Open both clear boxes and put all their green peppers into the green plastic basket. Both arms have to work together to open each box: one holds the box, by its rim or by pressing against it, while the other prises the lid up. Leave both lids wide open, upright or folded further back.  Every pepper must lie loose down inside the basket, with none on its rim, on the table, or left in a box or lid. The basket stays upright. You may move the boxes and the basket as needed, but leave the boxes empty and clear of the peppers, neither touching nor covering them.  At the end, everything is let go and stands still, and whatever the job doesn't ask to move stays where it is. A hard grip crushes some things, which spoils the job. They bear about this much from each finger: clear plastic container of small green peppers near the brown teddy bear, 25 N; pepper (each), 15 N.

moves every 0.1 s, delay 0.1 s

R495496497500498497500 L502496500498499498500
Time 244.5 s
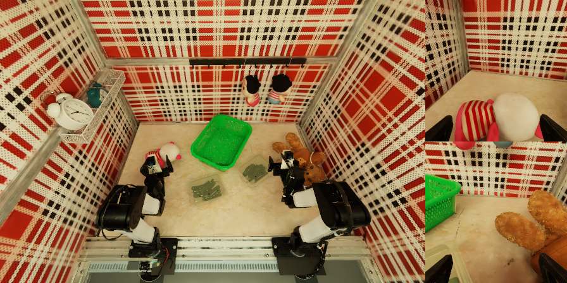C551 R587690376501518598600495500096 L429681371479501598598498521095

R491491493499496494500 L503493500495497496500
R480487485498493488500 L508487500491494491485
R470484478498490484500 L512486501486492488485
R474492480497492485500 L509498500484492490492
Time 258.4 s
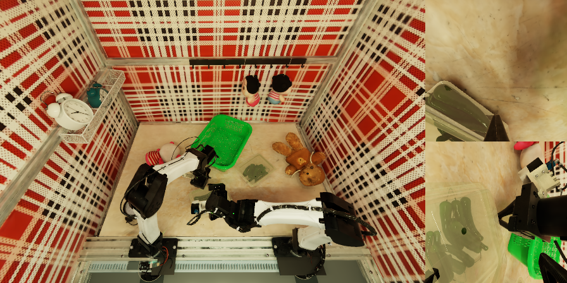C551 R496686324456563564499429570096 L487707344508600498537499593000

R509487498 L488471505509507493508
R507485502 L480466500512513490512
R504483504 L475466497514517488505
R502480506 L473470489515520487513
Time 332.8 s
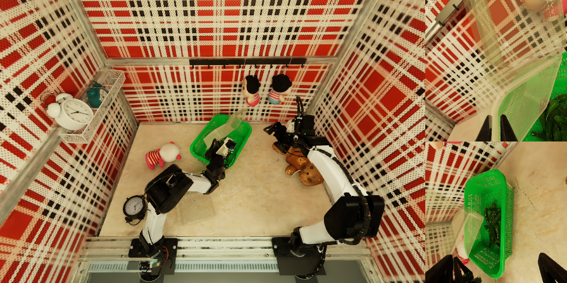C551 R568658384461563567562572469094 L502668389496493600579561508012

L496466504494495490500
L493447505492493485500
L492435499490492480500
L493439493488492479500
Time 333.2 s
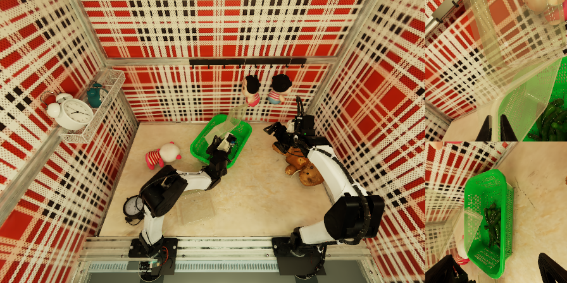C551 R568658384461563567562572469094 L504656391493500600586551506012

L500468478483494480500
L507496466479496483500
L503513470482496490500
L502518467483496491500
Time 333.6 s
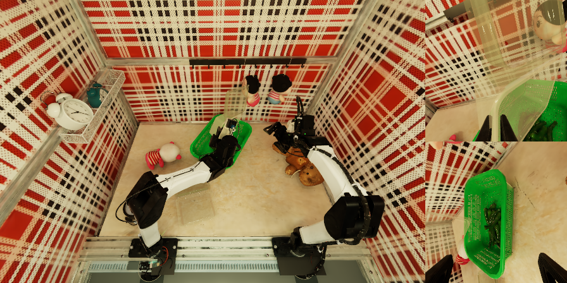C551 R568658384461563567562572469094 L510647384495515599595532500012

L500514465484495488500
L497503470488494488500
L500498467489494485500
L501499464489495483500
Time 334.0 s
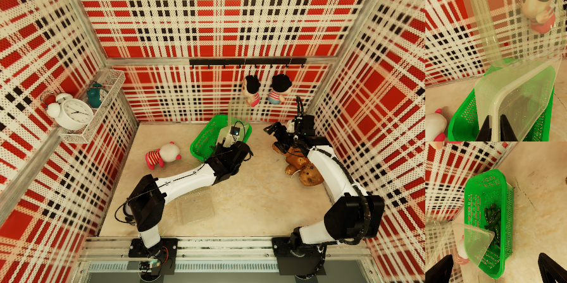C551 R568658384461563567562572469094 L515654375498530595598521496012

L498498470490495486500
L501500468489496485500
L504501466488496484500
L502499472490496486500
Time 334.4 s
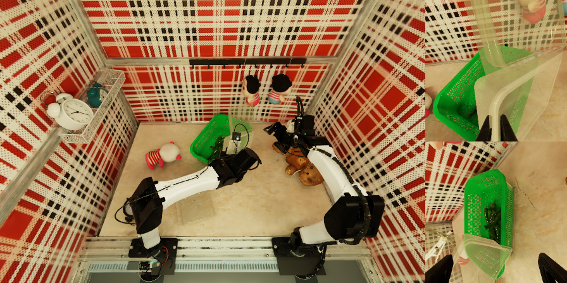C551 R568658384461563567562572469094 L519657366502541591600505495012

L505503469489496485500
L507508468487496485500
L504506474489496488500
L508509472488497487500
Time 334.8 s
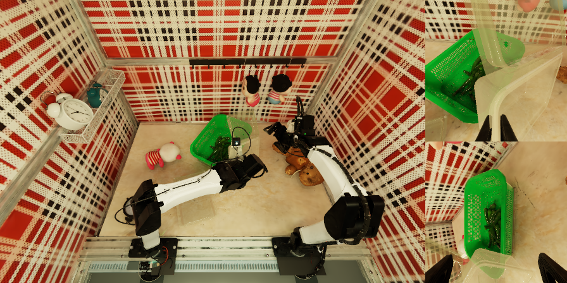C551 R568658384461563567562572469094 L525659356510551586599488496012

L510514471487497486500
L507512476489497489500
L511515475488497488500
L512518474487497487500
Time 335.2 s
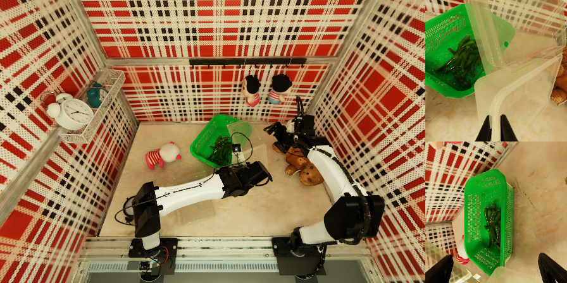C551 R568658384461563567562572469094 L530663347518558579596473498012

L509517479489497490500
L511521477488498489500
L512527476486498488500
L509525481488498491500
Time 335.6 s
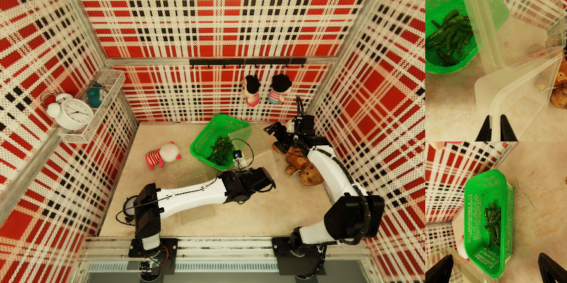C551 R568658384461563567562572469094 L536668340527565571591459502012

L513526481488498489500
L517528481487498486500
L513525484489498489500
L516528484488498488500
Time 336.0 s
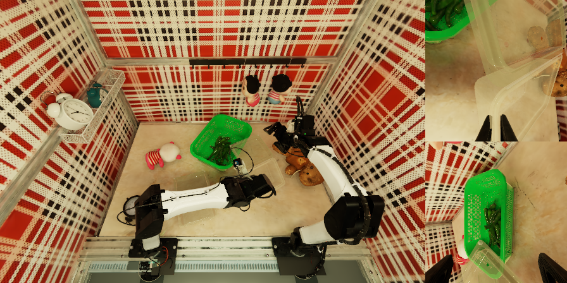C551 R568658384461563567562572469094 L541677333536570562585449509012

L519528484488498485500
L515524487490498487500
L516528487489498487500
L519528488488498485500
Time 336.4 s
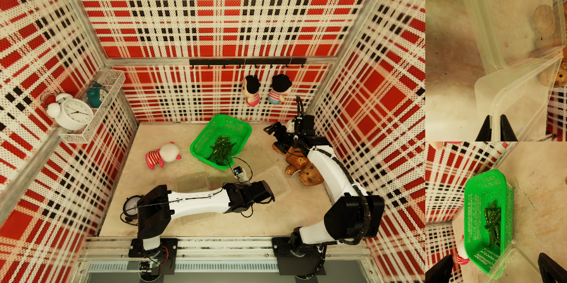C551 R568658384461563567562572469094 L547686328544571554578439516012

L516524490489498487500
L515527490489499486500
L515526492489499485500
L514525493489498486500
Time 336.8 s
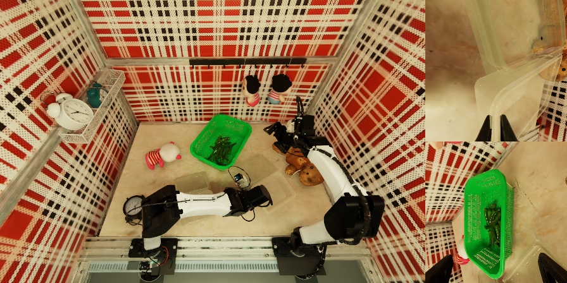C551 R568658384461563567562572469094 L551695324554571545569432524012

L512523496491498488500
L509517498493498490500
L505512501495498492500
L503510503496498493500
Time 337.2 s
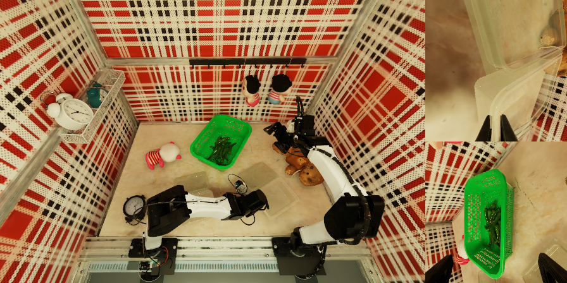C551 R568658384461563567562572469094 L555703321561569538562428531012

L501509505497498495500
L499507505498498497500
L498508505
L497508505
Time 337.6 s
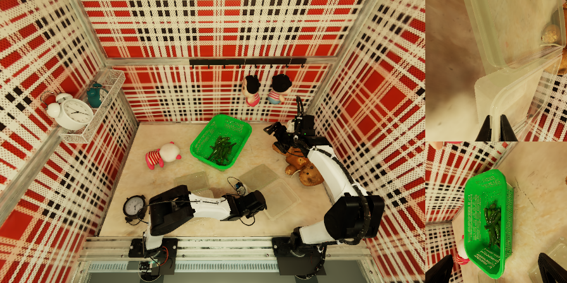C551 R568658384461563567562572469094 L556704320565567536558426533012

L496511506
L494512506
L494510506
L494507506
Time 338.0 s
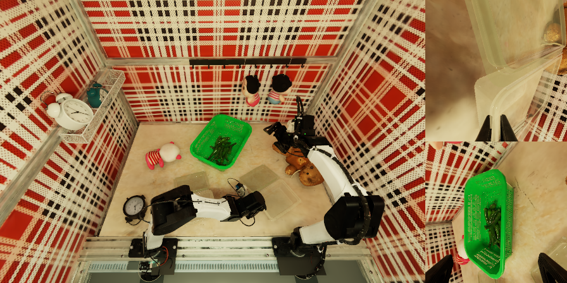C551 R568658384461563567562572469094 L557707320565567536558425533012

L494505506
L494505506
L493505506501498502500
L494505505
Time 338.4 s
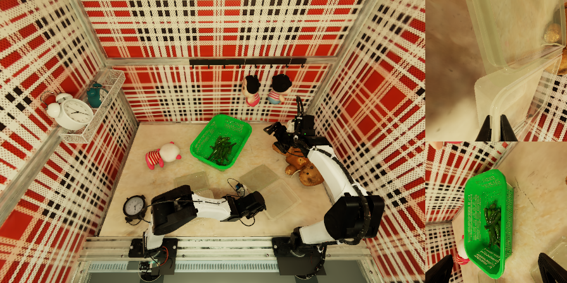C551 R568658384461563567562572469094 L556707321565566536557425533012

L495504504
L497502503
L497502502
L498502502
L498502501
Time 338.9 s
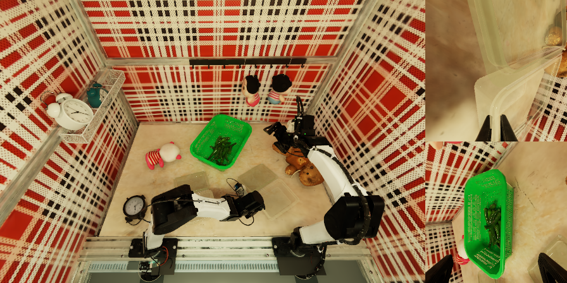C551 R568658384461563567562572469094 L556707321565567537557425534012

L498502501
L498502500
L499502500
L499502500
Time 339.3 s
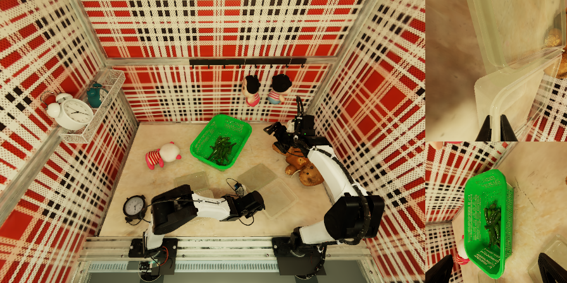C551 R568658384461563567562572469094 L556707322564567538557425534012

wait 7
L499501500499500501540
L499501499499500501540
L500500499499500500523
L502495499
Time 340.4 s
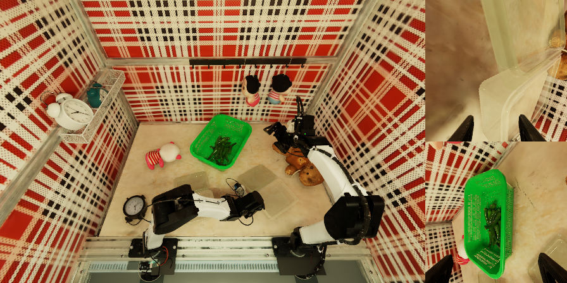C551 R568658384461563567562572469094 L554709322563568537559427534051

L503494499
L503495499
L503495499
L499491497
L494486494
L486476490
L481464486
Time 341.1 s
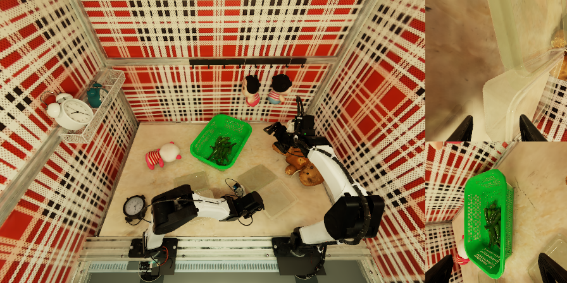C551 R568658384461563567562572469094 L552709321562569537560428534052

L482452487500500497500
L485449488
L489462490
L491475492
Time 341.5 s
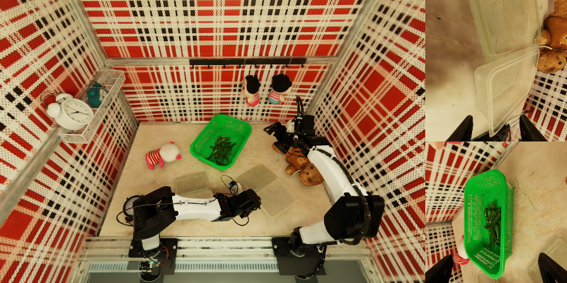C551 R568658384461563567562572469094 L547695318564567537558425533052

L496485496
L499488497
L502486498
L504484499501499496500
